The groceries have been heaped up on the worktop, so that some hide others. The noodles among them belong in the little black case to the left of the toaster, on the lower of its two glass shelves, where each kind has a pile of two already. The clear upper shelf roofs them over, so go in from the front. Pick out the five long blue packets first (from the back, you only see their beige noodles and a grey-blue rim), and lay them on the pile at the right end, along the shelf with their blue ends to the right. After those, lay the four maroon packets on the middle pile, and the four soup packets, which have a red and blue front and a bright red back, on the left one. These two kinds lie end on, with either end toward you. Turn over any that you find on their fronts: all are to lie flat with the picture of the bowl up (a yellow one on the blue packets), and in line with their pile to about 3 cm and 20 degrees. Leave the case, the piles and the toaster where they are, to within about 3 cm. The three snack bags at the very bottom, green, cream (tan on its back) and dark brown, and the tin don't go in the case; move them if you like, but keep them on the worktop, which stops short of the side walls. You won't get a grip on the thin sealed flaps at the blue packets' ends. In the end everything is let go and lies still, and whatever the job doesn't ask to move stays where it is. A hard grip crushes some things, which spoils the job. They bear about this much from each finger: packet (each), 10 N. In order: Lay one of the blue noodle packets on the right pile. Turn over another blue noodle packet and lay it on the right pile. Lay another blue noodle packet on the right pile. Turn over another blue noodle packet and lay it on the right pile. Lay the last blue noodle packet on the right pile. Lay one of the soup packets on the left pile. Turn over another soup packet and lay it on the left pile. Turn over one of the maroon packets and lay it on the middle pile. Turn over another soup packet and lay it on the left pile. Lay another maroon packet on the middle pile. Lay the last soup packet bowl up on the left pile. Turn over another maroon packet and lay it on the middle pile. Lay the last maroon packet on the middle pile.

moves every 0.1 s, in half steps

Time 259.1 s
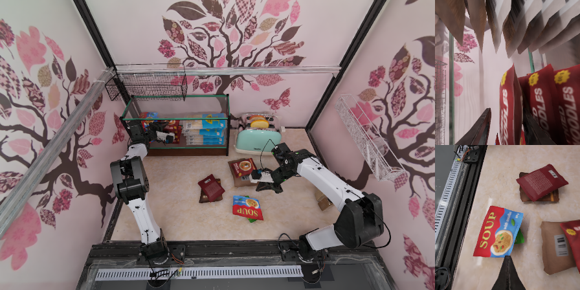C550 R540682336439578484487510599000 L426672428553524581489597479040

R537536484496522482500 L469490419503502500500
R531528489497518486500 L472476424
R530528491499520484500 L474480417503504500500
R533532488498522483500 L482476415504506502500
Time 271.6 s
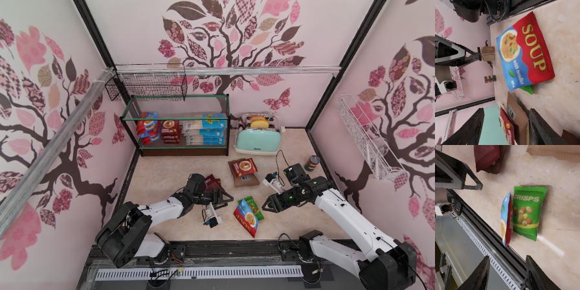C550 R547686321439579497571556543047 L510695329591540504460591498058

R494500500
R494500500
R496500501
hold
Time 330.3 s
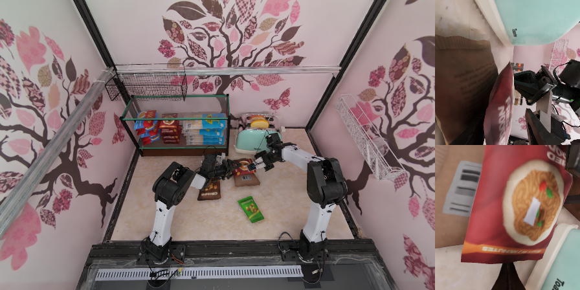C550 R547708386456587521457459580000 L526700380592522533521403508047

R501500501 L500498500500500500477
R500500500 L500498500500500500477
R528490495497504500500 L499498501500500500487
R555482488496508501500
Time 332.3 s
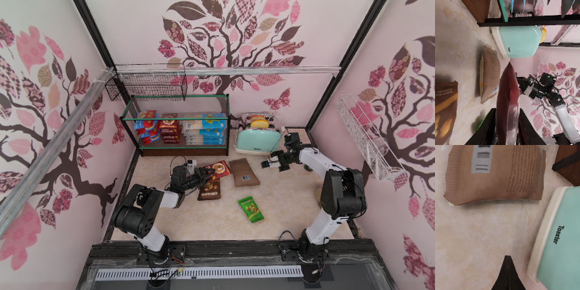C550 R565700382461588529474459587000 L490689366581520555517402510027

R498504504 L405482491500466500500
R498502504 L411488494497466500500
R498500504 L411486502496462498500
L409482509494460497500
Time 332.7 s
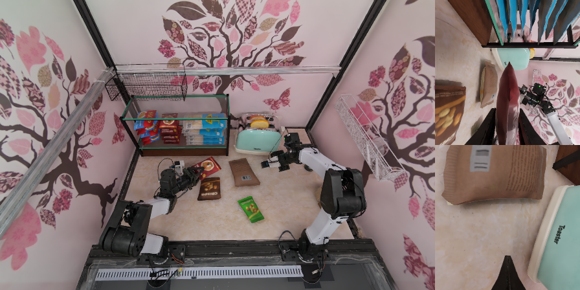C550 R565700382462588529474459587000 L477683366571517568514402510027

L421486510494462497500
L422484514496462496500
L422484514496460496500
L428486514496462496500
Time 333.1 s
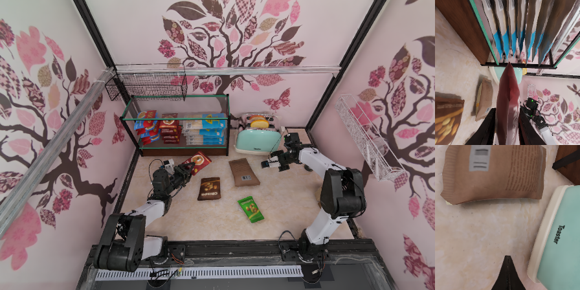C550 R565700382462587530474459587000 L466678369558515580511401511027

L422478517499458496500
L417474521499456496500
L427478520499462496500
L423468524502460496500
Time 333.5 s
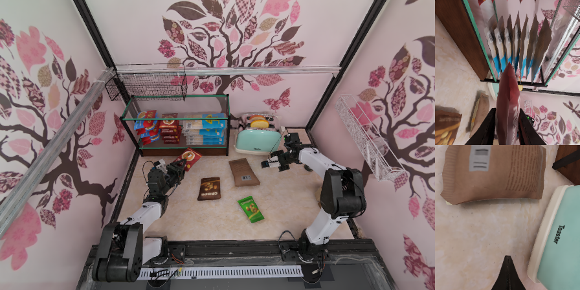C550 R565700382462587530474459587000 L456675372543514589507401512027

L422456528504456496500
L430458523506462497500
L426450524507460496500
L420450527507456496500
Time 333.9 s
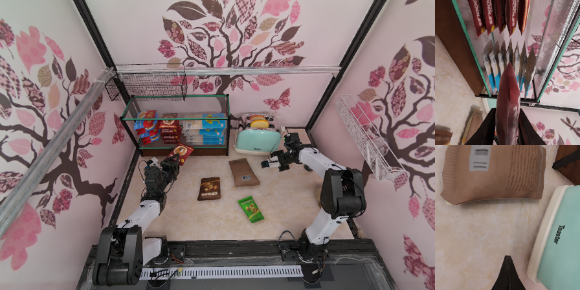C550 R565700382462587530474459587000 L448670376527512596504401511027

L432458521506462497500
L433456520509464497500
L435462518506466497500
L435462518506466497500
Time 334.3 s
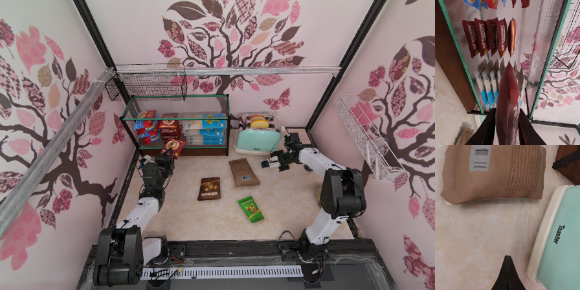C550 R565700382462587530474459587000 L440664380512508599502400508027

L445468514506472497500
L453476512503476497500
L457484510501478499500
L462482509501480499500
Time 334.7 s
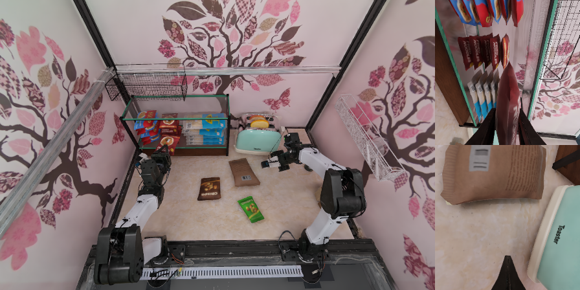C550 R565700382461587530474459587000 L435660382503506600500400506027

L463482508501482499500
L466484505501484499500
L467486506501484499500
L467486506501484499500
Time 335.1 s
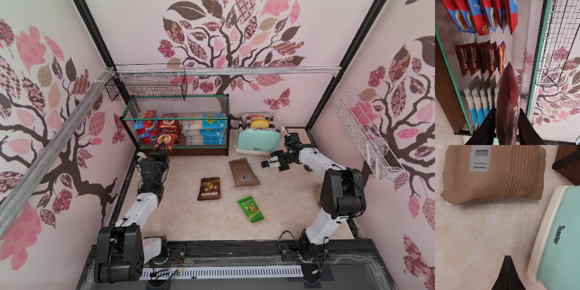C550 R565700382461587529474459587000 L432658383498505600500400505027

L470488506501486499500
L474490502501488499500
L477492500501490499500
L482494498501492499500
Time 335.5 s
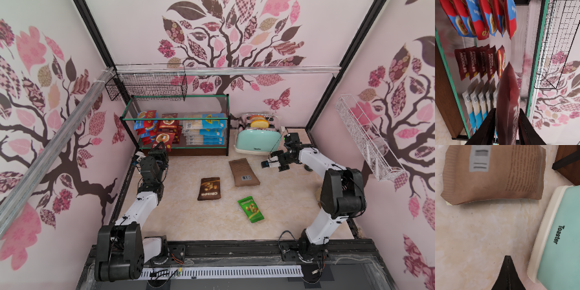C550 R565700382461587529474459587000 L431657384495505600500400505027

L483494500501494499500
L483494500501494499500
L484492498501494499500
L487492498
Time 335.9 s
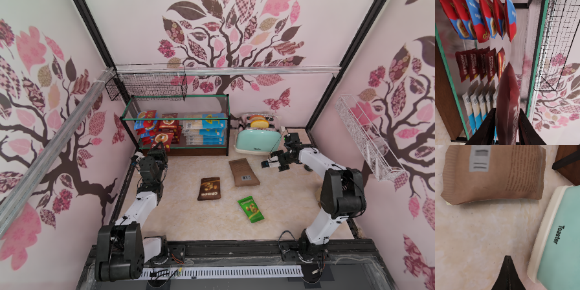C550 R565700382461587529474459587000 L430657384493505600499400505027

L493494498
L496496498
hold
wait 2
L501498530499500501500
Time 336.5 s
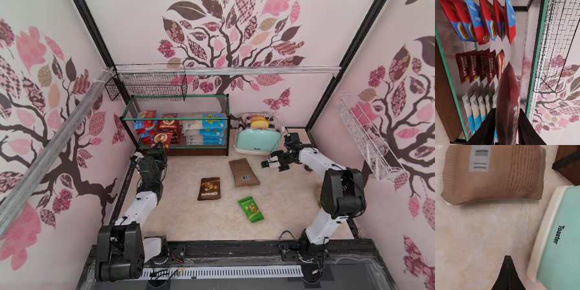C550 R565700382461587529474459587000 L429657384492505600499400505027

L502500559496500501500
L502504584
L505510589493502501500
L507508588493504501500
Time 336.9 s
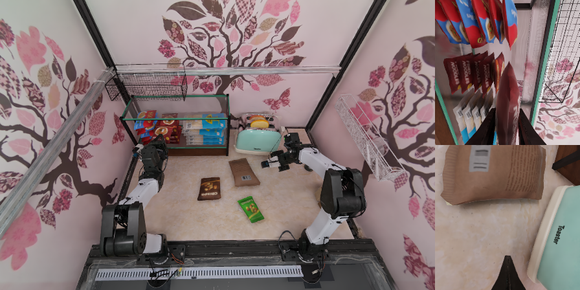C550 R565700382461587529474459587000 L428657397491507599498400507027

L507500579494504503500
L508502581493504501500
L509514582487504501500
L510522579484504501500
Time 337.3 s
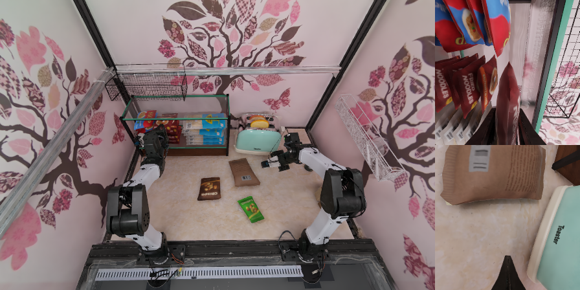C550 R565700382461587530474459587000 L427653409491508599498400507027

L510530571483504500500
L511534558482504501500
L513534548483504500500
L512534541483504500500
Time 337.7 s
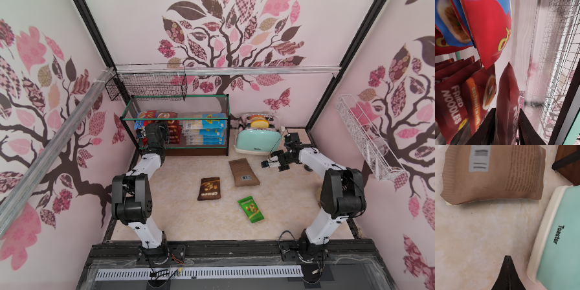C550 R565700382461587530474459587000 L426653421491513599498401513027

L512532536486504500500
L512532530487504501500
L512526524490504501500
L512518521492504500500
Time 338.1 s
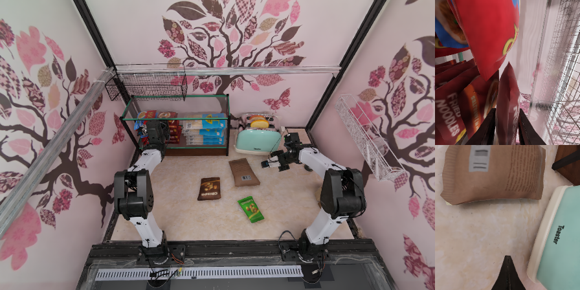C550 R565700382461587530474459587000 L426656425491518598498402518027

L511514523
L509508524
L509502524500502500500
L509498519
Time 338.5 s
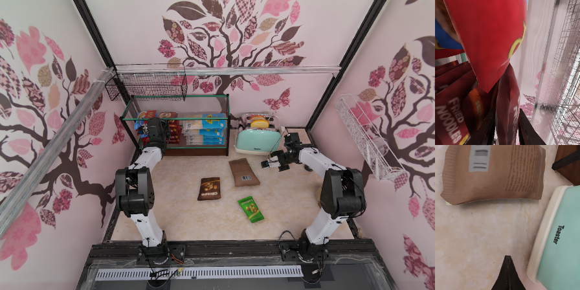C550 R565700382461587530474459587000 L426657427491521597498402521026

L511498514
L510496510
L510496510
L510496510
L510496510
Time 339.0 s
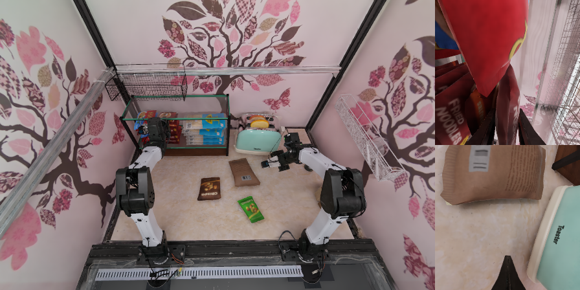C550 R565700382461587530474459587000 L426657427491522597498402522026

L508496509
L508496506
L508496503
L508496503
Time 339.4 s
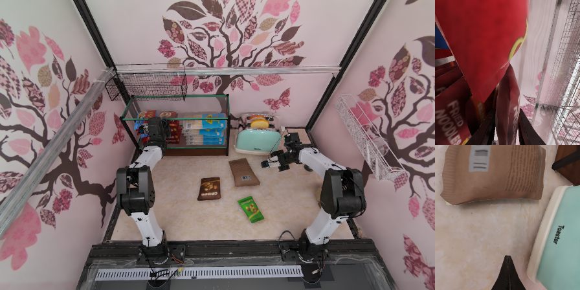C550 R565700382461587530474459587000 L426657428491521597498402521026

L507496502
L506496500
L504496499
L504496499
L504496499
L503498500
L503496500
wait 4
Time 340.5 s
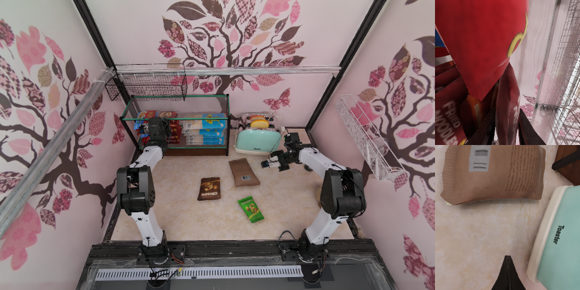C550 R565700382461587530474459587000 L426657428491521597498402521026

L501500499500500500508
L501502499500500500508
L502494470503500500506
L500480442508500500500
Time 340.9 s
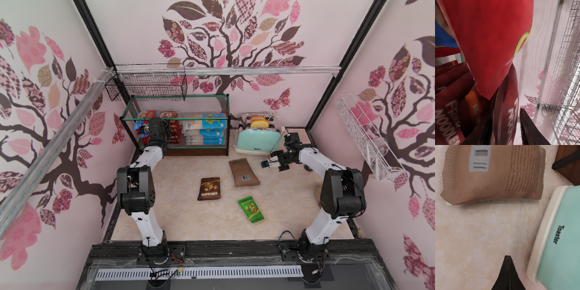C550 R565700382461587530474459587000 L426658428491521597498402521033

L502476421510502499500
L499484412
L495498425500500500500
L492518436494498500500
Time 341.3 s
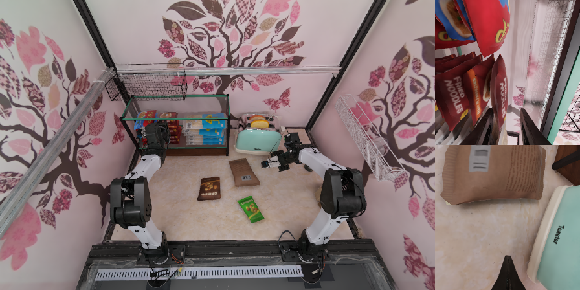C550 R565700382461587530474459587000 L428652417493514599499401514034

L490532446490498498500
L490540455487498498500
L490546460484498498500
L490550463482496498500
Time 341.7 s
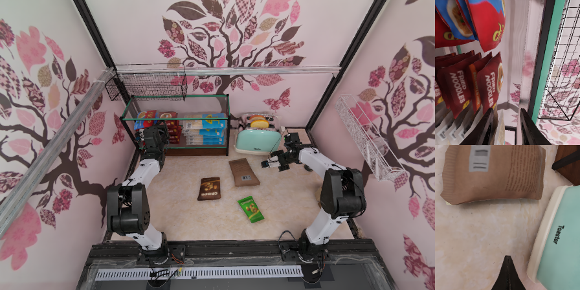C550 R565700382461587530474459587000 L428650412493511599499401511034

L490554463482496498500
L490554463482496498500
L491558464479496498500
L491556464479496498500
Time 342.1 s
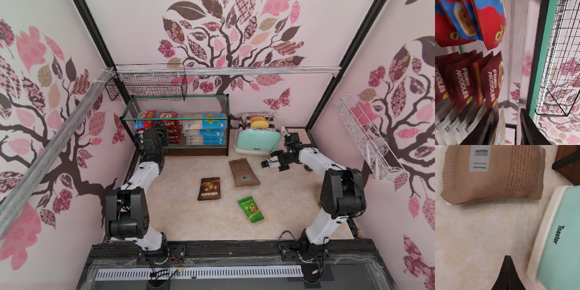C550 R565700382461587530474459587000 L429650409493511599499401511034

L491556470479498498500
L491560473479498498500
L491564479479498498500
L489566480476496498500
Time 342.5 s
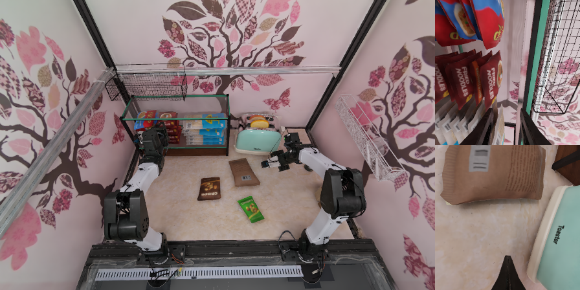C550 R565700382461587530474459587000 L429649408493511599499401511034

L489564480479496498500
L489562480479496498500
L490554484482498498500
L490536490486498500500
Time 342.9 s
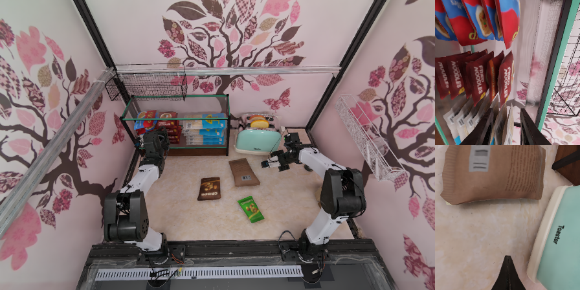C550 R565700382461587530474459587000 L429655406493518598498402518034

L494518494492498500500
L496508496
L496502498
L496500498
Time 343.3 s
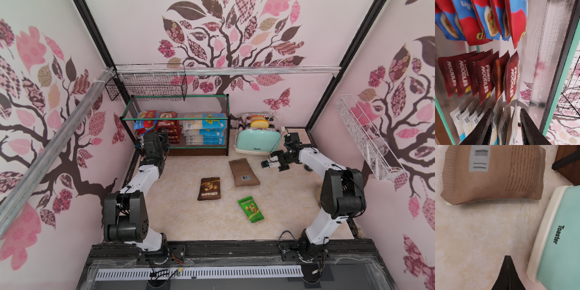C550 R565700382461587530474459587000 L429657405493521598498402521034

hold
L496498501
L496498501
L496498501
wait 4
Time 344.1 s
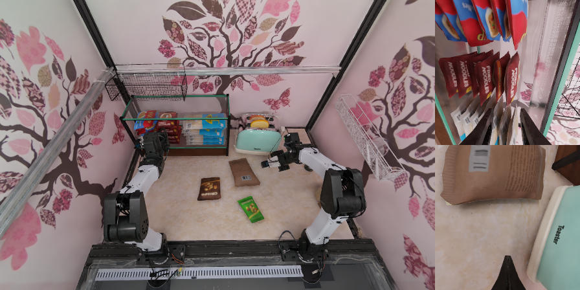C550 R565700382461587530474459587000 L428657405493521598498402521034

L528496495501494501474
L557496487501488501474
L570494483500486503487
L584496483500490500500
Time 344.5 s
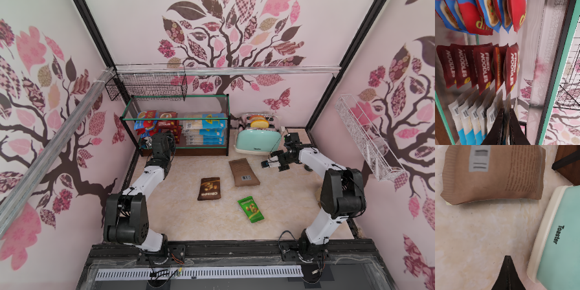C550 R565700382461587530474459587000 L437656404490520597499402520005

L572500486499490499500
L575506489497492500500
L558506491497494500500
L561504494
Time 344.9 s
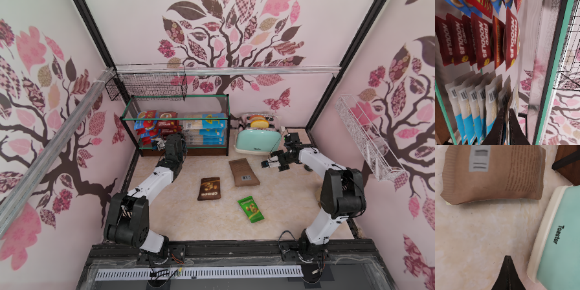C550 R565700382461587530474459587000 L448656402489520597499402520005

L567504497497496500500
L584504498
L572504503
L569508506496498498500
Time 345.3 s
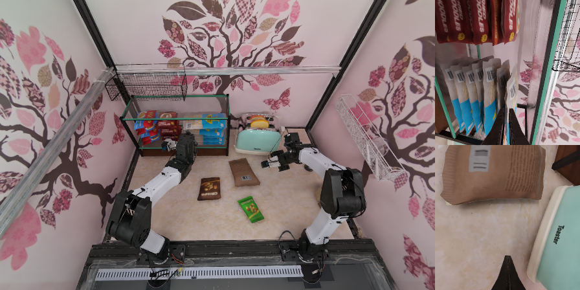C550 R565700382461587530474459587000 L460655400489519598499402519005

L571510507
L568510507496498498500
L570510521496504498500
L560512534496504498500
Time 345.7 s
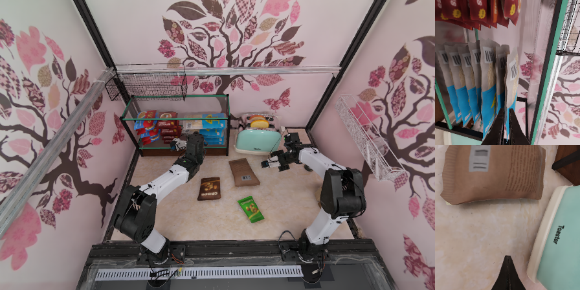C550 R565700382461587530474459587000 L470655402490519598498402519005

L543512533
L532512536494504500500
L523510536496506498500
L520508533497506500500
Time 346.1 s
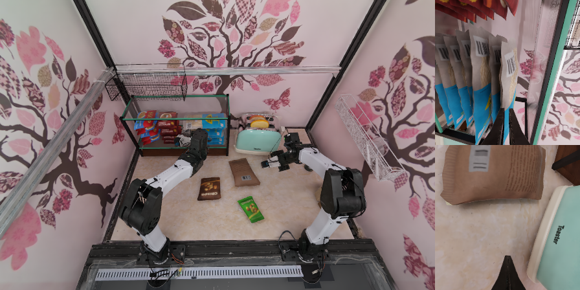C550 R565700382461587530474459587000 L474654407491519598497402519005

L518512533497508500500
L509514533496506501500
L506512536
L508510531
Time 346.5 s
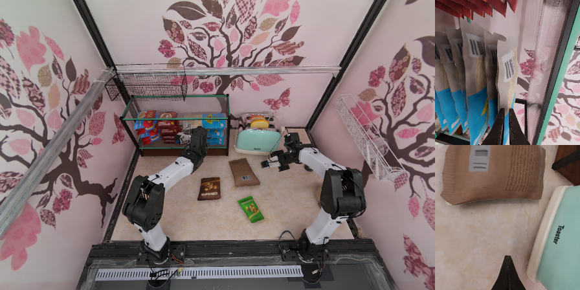C550 R565700382461587530474459587000 L473654410492519598497402519005

L509512527
L508512528
L505512528496504504500
L504514527496502504500
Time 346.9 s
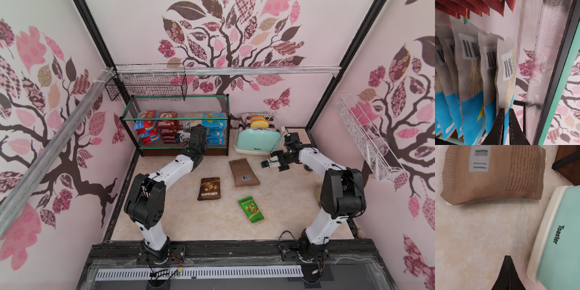C550 R565700382461587530474459587000 L473654413492519598496402519005

L507516521496502504500
L508516517496504504500
L510516513496504504500
L510516513496504504500
L510516513496504504500
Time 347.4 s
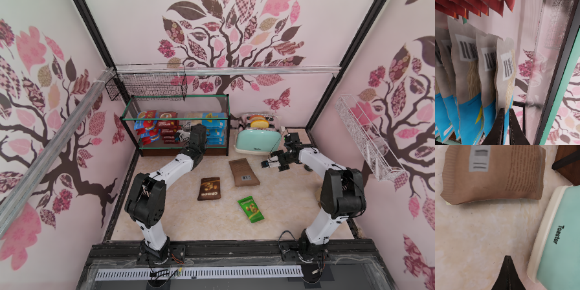C550 R565700382461587530474459587000 L473654414492519598496402518005

L510516513496504504500
L508516511496504504500
L506516506496502504500
L506516503
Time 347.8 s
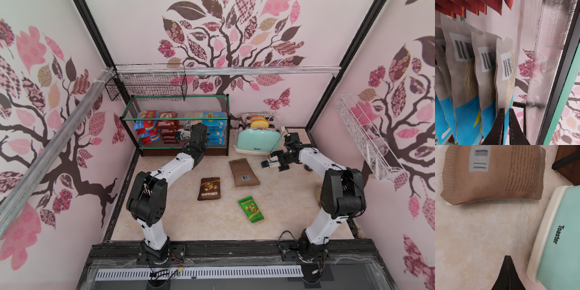C550 R565700382461587530474459587000 L473654415492519598497402518005

L504516502
L503514500
L503514500
L503512500
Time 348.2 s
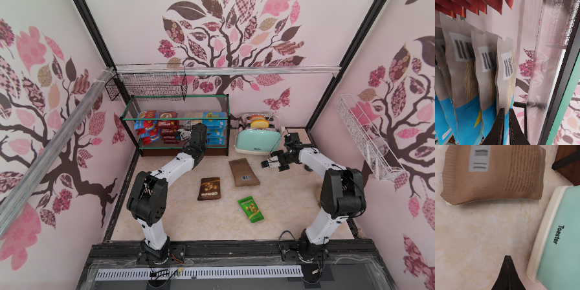C550 R565700382461587530474459587000 L473654415492519598498402519005

L501512499
L500508497
hold
L499492496
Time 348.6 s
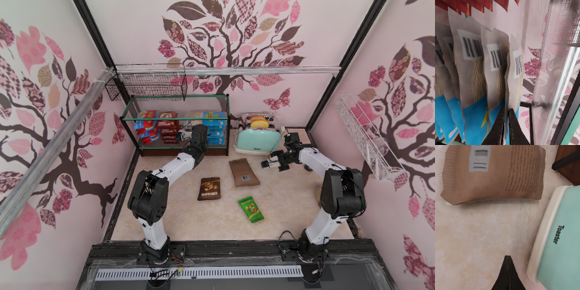C550 R565700382461587530474459587000 L474657416493522597499402522005

L497490497
L497490497
L497490497
L497490497
L499490499
L499490499
L499488467504498499505
L501486438504496499505
L499478415504492499500
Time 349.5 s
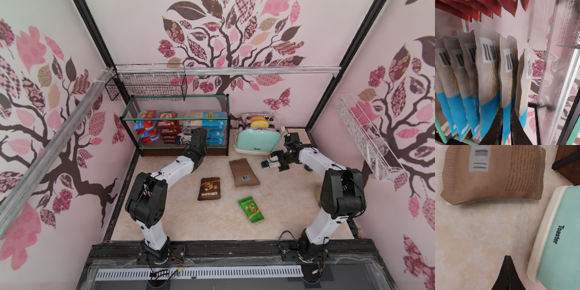C550 R565700382461587530474459587000 L473660410491524597500403524008

L506458434510494496500
L506456434509494495500
L501472435506494494500
L504484429
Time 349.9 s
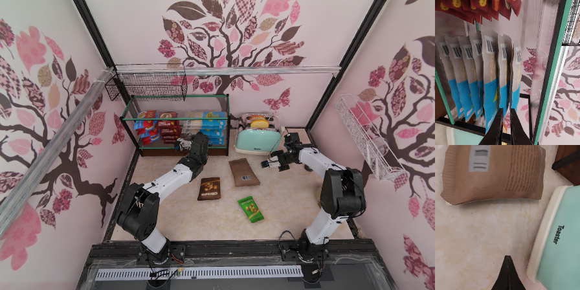C550 R565700382461587530474459587000 L475656399491521597500402521008

L506484442502498496500
L504482452
L502486462
L505490465497498497500
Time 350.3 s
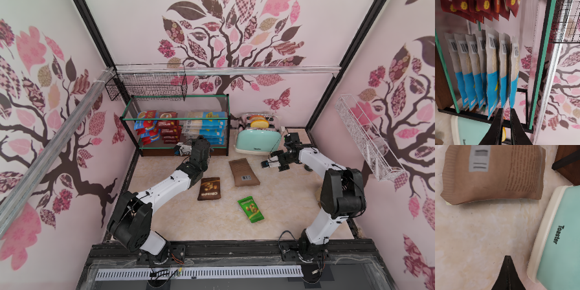C550 R565700382461587530474459587000 L476654392491520598499402520008

L505492468
L503492472
L502494473499500496500
L502494476
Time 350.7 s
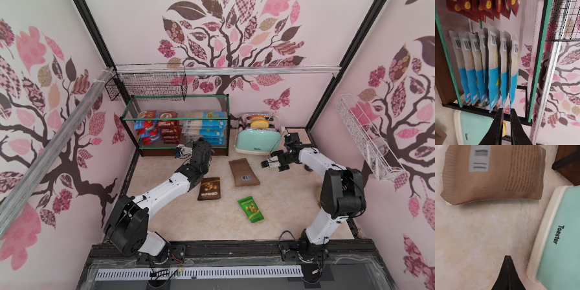C550 R565700382461587530474459587000 L477653389492521597499402521008

L502494476
L503492477
L503492483
L500494489
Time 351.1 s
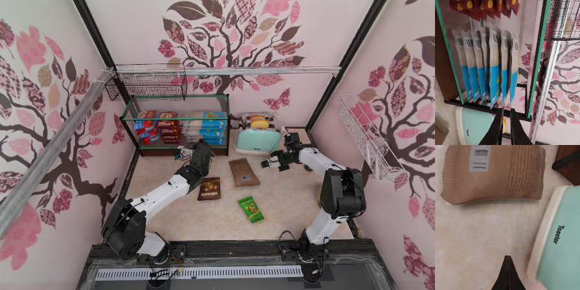C550 R565700382461587530474459587000 L478653387493521598499402521008

L497494491
L499494493
L499494493
L499494493
L499492493
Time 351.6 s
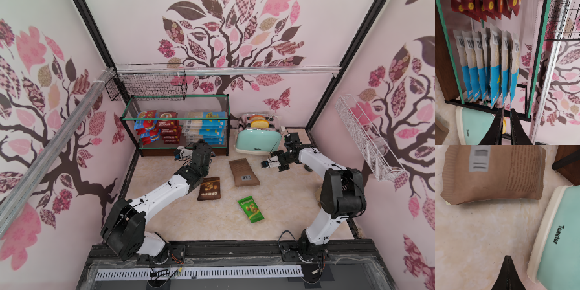C550 R565700382461587530474459587000 L477653386492521597498402521008

L499494496
hold
hold
hold
